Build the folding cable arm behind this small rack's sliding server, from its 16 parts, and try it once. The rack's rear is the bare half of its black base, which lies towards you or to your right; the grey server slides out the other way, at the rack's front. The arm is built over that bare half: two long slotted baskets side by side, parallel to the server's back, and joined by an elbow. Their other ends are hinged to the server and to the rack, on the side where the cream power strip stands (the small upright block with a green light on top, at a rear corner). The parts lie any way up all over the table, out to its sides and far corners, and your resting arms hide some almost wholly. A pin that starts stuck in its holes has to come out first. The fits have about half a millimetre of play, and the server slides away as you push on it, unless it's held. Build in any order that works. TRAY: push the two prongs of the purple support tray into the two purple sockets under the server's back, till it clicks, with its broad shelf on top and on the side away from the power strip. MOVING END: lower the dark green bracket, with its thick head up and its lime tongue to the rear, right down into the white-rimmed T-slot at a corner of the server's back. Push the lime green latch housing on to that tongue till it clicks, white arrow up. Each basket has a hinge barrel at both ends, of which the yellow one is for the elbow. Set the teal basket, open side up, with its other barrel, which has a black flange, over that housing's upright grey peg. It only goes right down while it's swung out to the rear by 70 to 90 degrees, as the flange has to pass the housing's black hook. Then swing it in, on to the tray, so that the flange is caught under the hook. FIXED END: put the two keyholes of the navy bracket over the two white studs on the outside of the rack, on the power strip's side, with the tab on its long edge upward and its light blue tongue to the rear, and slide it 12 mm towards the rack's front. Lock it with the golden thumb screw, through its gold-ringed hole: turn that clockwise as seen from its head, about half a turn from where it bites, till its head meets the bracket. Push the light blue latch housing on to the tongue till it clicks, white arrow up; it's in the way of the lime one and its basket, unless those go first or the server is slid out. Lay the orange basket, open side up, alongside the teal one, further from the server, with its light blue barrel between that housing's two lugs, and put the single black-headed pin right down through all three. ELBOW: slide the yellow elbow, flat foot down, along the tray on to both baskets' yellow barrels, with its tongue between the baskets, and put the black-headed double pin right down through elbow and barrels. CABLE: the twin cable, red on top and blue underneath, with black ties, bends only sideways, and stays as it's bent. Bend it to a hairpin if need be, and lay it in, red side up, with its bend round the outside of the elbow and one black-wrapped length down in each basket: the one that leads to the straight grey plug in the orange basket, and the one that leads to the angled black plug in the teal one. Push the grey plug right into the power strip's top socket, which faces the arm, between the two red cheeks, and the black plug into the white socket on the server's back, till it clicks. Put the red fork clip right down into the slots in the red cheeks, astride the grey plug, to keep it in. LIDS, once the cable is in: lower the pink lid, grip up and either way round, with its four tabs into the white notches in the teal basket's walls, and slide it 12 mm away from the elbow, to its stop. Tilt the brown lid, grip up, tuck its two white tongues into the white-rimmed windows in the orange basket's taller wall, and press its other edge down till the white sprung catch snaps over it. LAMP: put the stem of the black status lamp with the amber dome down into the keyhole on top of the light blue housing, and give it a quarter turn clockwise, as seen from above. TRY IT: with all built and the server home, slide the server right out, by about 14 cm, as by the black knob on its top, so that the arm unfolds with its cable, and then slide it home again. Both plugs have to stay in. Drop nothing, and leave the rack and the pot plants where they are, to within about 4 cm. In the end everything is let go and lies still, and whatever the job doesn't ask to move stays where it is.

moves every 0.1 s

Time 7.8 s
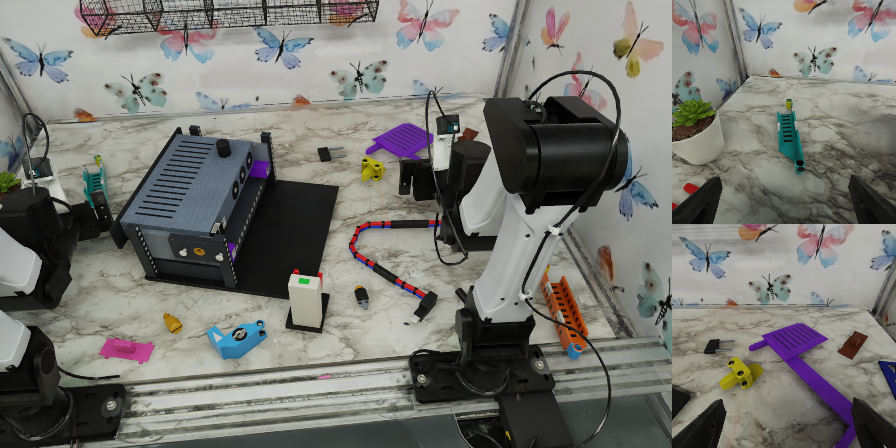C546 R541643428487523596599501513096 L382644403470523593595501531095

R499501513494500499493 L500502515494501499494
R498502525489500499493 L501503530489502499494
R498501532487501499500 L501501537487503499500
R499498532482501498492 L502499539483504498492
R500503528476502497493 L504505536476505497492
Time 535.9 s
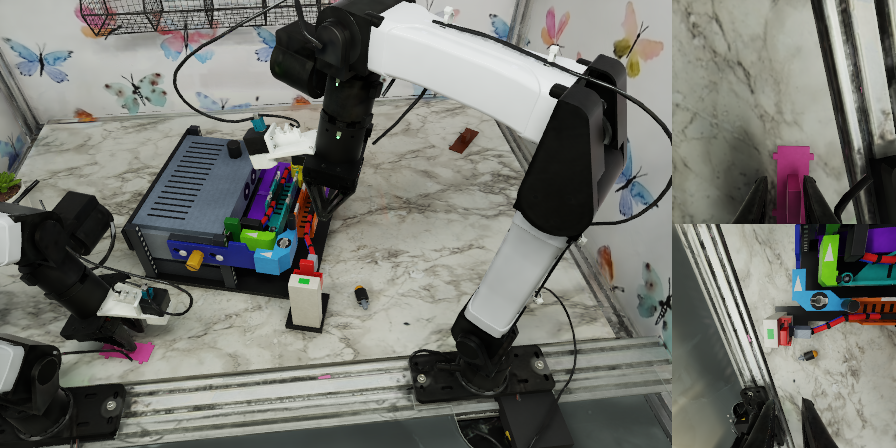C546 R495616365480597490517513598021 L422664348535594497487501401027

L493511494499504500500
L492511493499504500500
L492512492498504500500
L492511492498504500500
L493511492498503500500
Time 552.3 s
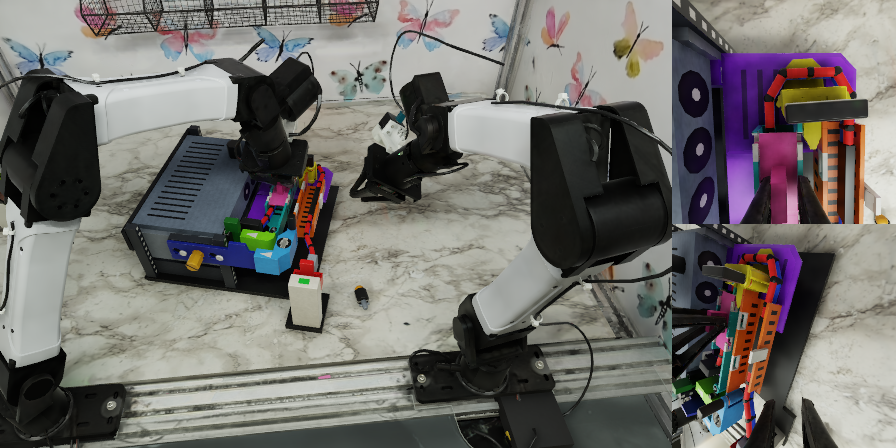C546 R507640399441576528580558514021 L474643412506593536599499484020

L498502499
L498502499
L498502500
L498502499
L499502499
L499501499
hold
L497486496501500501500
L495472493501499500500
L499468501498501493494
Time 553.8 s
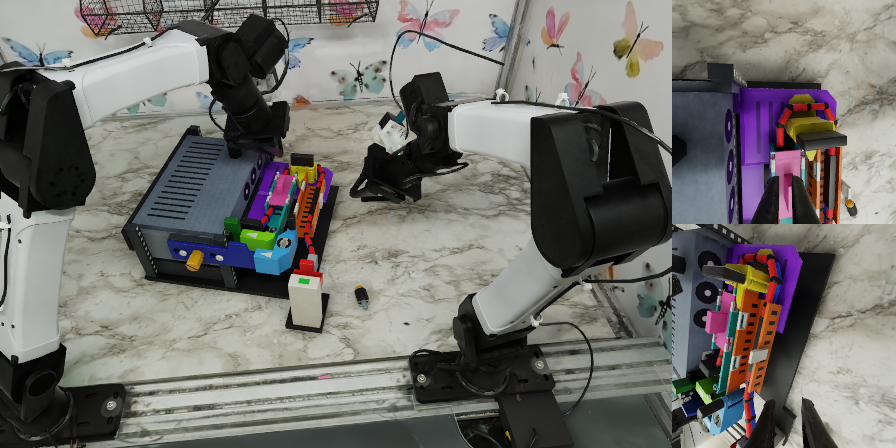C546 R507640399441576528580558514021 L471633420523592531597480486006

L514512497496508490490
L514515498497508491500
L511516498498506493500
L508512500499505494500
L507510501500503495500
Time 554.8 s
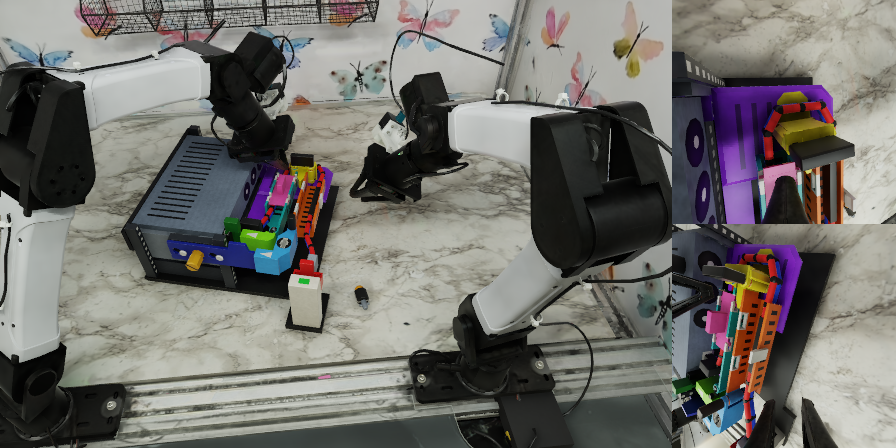C546 R507640399441576528580558514021 L474640420532591526594473481000

L504504499500503497500
L504504498499502498500
L504503498499502498500
L504502498499502498500
L503502498500502498500
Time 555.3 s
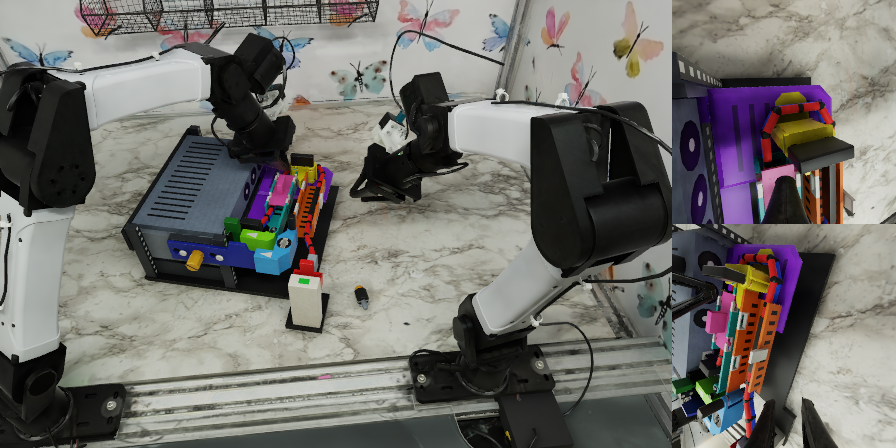C546 R507640399441576528580558514021 L475641420533591526594471481000

L502503498
L501502499
L501498500
L501496501
L500497501
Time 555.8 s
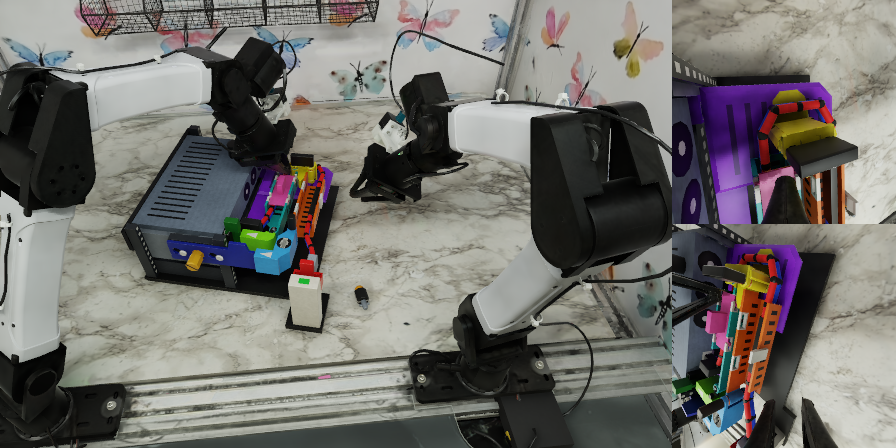C546 R507640399441576528580558514021 L475642419534591525593471480000

L500497500
L500497500
L500497500
L500497500
L500497500
L500497500
L499497497
L498497494
L498497494
L497495492
L498490491501500499500
L498489491
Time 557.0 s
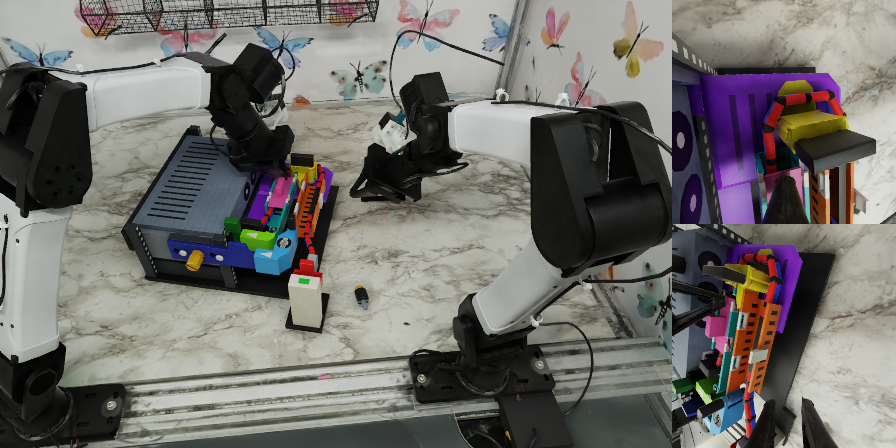C546 R507640399441576528580558514021 L474644417533591524594471480000

L499490491500500498500
L500493490
L501494490499500499500
L501494490
L500495491
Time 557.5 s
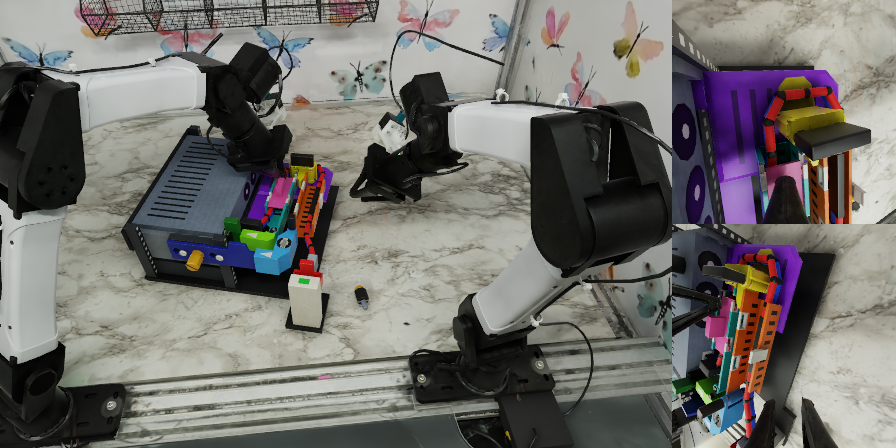C546 R507640399441576528580558514021 L473643417534591524594471480000

L499495492
L499495492
L499495492
L499495492
L499496492
L500497494
L501499496
L502501497
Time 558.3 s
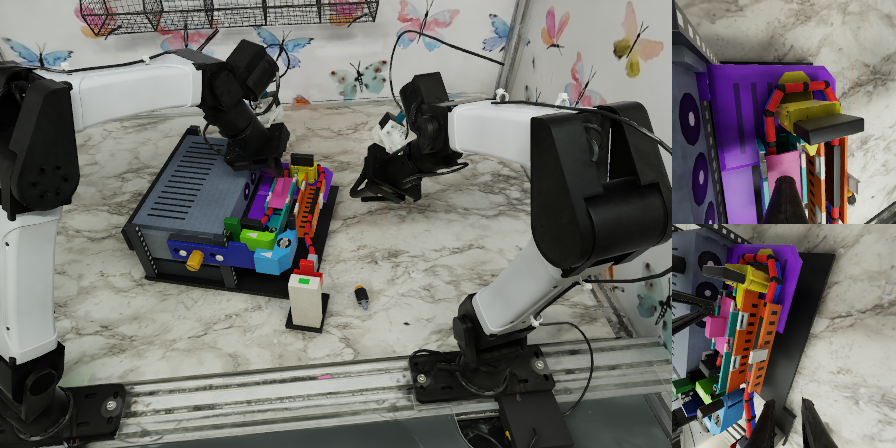C546 R507640399441576528580558514021 L473642415534591524594470481000

L502502498
L502501498
L502501498
L501501498
L501501498
L501501498
L501501499
L501501499
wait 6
R505499514501503497500 L500500502
R510498529501507495500 L500499504
R515498540501510492500 L499499506500499500500
R519503542499511491500 L498493508
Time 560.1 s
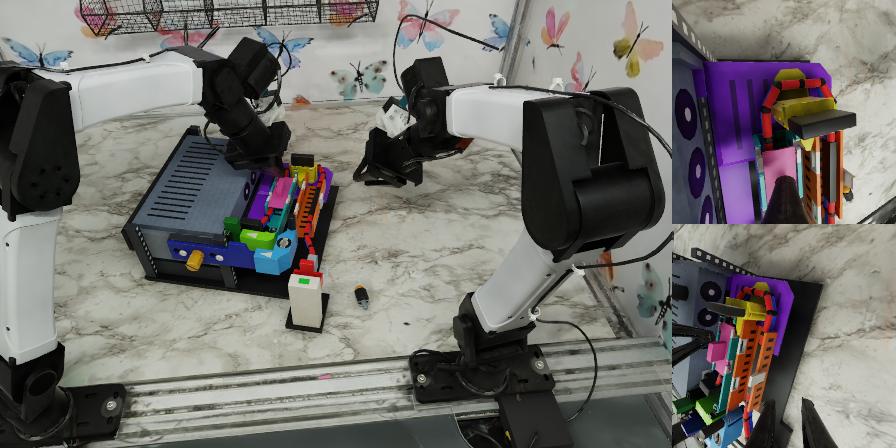C546 R510637408445577534583554511021 L473640414534591523594470481000

R522507540498512490500 L498487510
R523508539497512490500 L499482511
R524509538497513489500 L498488512
R525510537497513489500 L497498511
R526511536497513490500 L496506510
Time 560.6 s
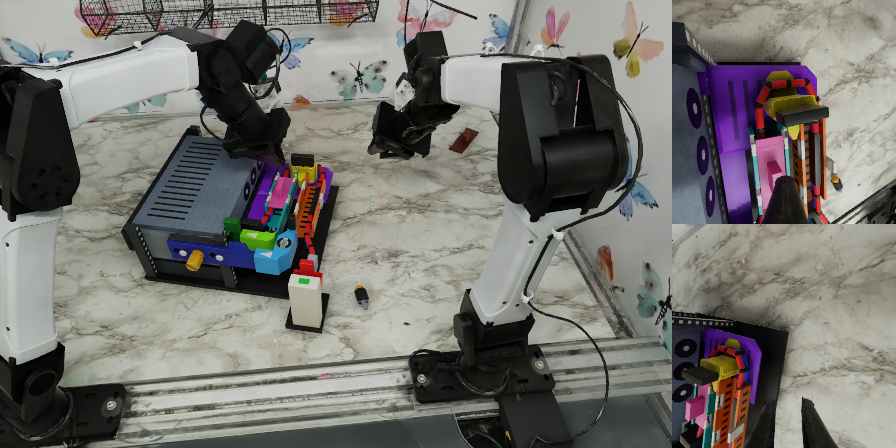C546 R517637425460582541590544500021 L473634414534591522593470480000

R529513535497513490500 L497506512
R530514535496514490500 L498505513503498500500
R530514534496514490500 L498505514503498500500
R531514534496514489505 L498504514503498500500
R532515533497513489505 L498502512503499500500
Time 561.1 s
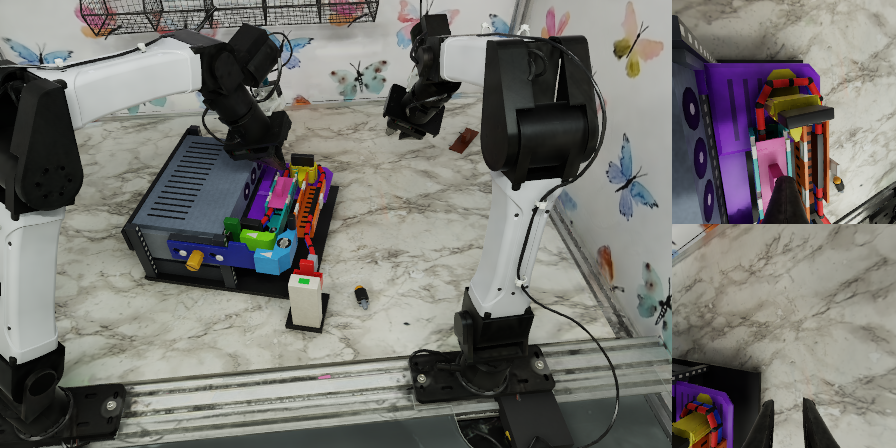C546 R527638441476585546593534487024 L474636414534592521593470481000

R533517531496513489500 L499499510503499500500
R535519530496514490500 L498496508503499499500
R537520529496514490500 L498496506
R537520527496514490500 L497498504
R538521526496514489500 L498499501
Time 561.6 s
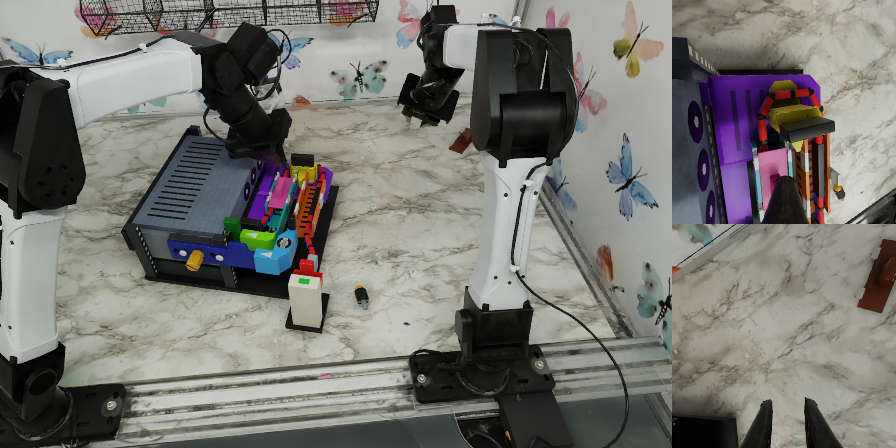C546 R539641455493587549594523473026 L474636417535591524593469481000

R538521526496514489500
R539522524496514489500 L500499498
R541524522496514489500 L500499498
R542525520496515489500
R540525518495514490500
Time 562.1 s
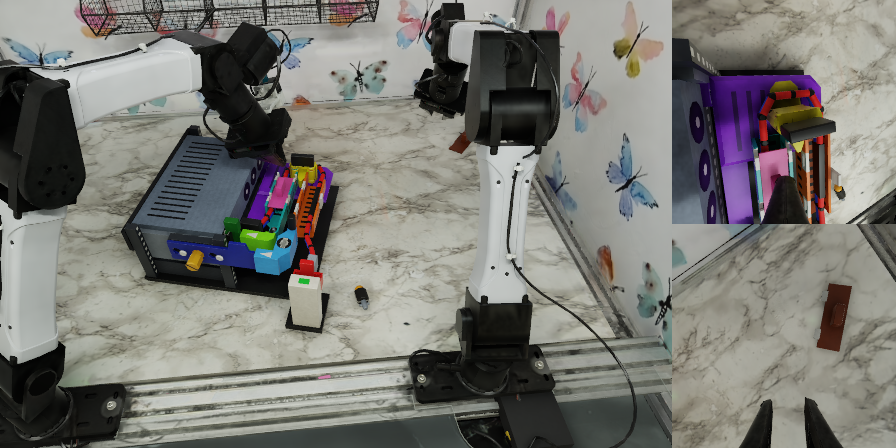C546 R553645466511587548591512459026 L474636417535591524593470481000

R530522511495511492500
R527520507496510493500
R524520503496509493500
R523519504496508494500
R521520504496508495500
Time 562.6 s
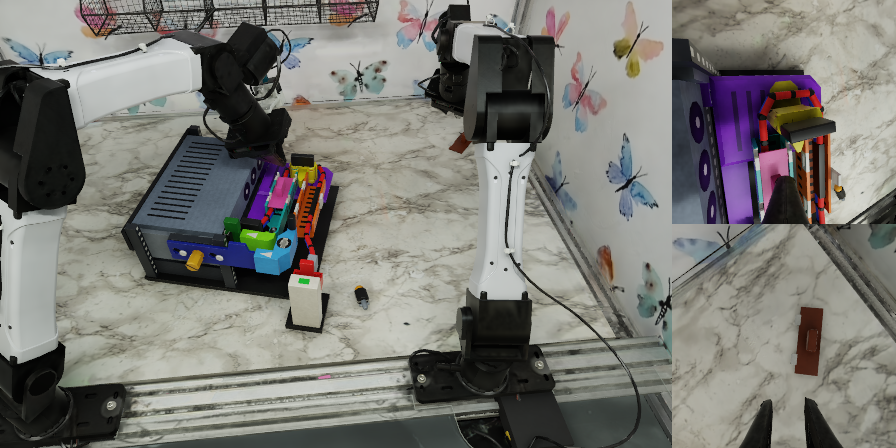C546 R561648471521586547587505451026 L474636417535591524593470481000

R519520502496507495500
R516519501496507496500
R514518500496506496500
R513517501496506497500
R514518500496506497500
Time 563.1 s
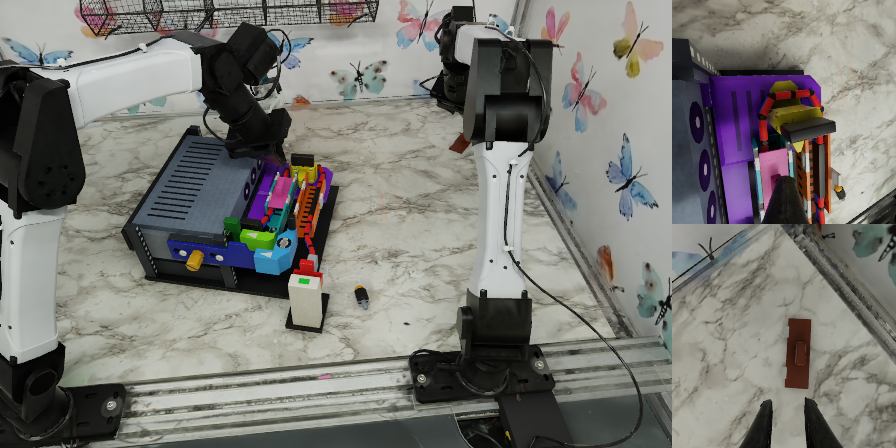C546 R565649473526585545585502448026 L474636417534591524593470481000

R514518499496506497500
R511518497496505497500
R508517496496504498500
R506516497496503498500
R505516497496503499500
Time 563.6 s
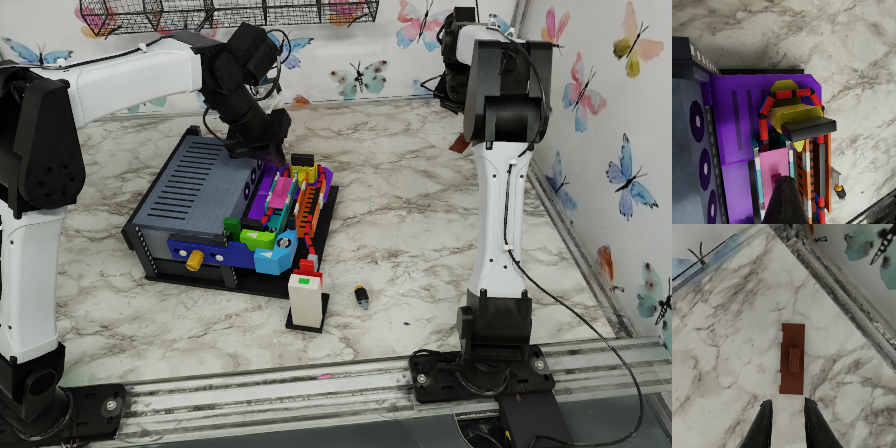C546 R567650474528585544584500446026 L474636417534591524593470481000

R505516497497503499500
R504517496496503499500
R504515496497502499500
R503512497497502499500
R502506497
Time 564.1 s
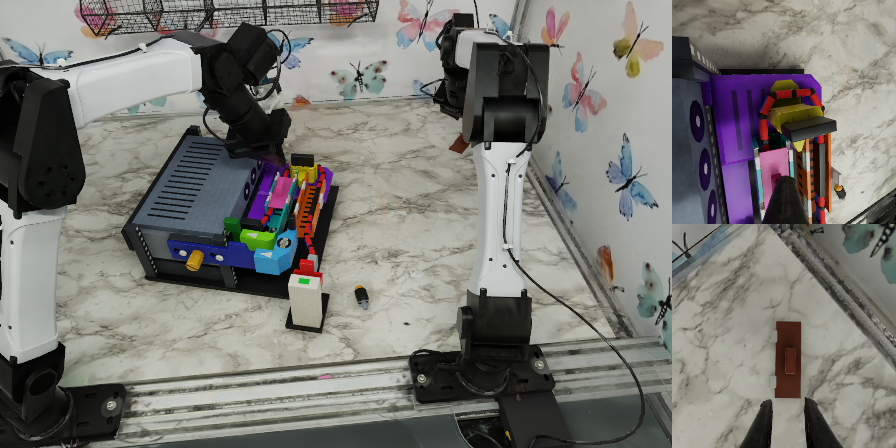C546 R568653473530586542583498444026 L474636417534591524593470481000

R501502498
hold
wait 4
R503509504
R506518509
R506518509501501501500
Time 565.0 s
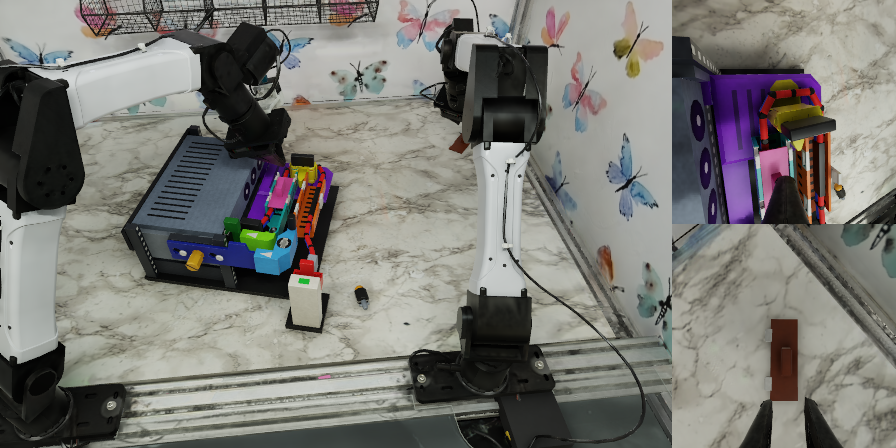C546 R570657473531587539582496443026 L473636417534591524593470481000

R507517512
R506510514503500500500
R504504516505499500500
R503504515504499500500
R503504513504499500500
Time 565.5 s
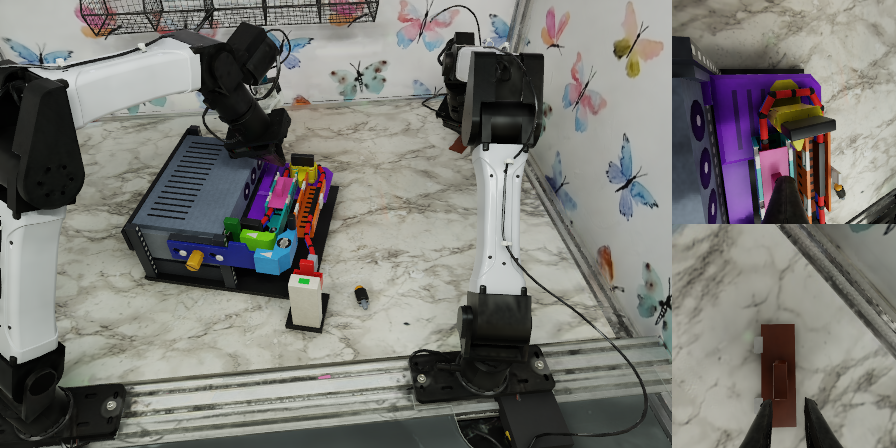C546 R572664475532587538581496442026 L473636417534591524593470481000

R503504513504499500500
R502502512503499501500
R502501512503499501500
R502501512503498501500
R501503510503498501500
